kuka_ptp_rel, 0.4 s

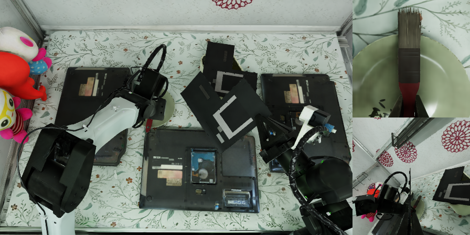R joints 17 40 16 23 -11 39, 279 -184 256, 88 48 -1, 37 -70 -61, 2. L joints -30 123 83 -27 -7 -16, 430 83 24, 41 -10 -91, -22 -98 1, 13. Camera 54 23 821, 39 -2 -92, -5 -100 0

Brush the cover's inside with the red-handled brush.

R: GRIP(0.0)
L: PTP_REL {A1 0.04, A2 -0.25, A3 0.12, A4 -0.47, A5 0.05, A6 0.01}
L: GRIP(25.7)
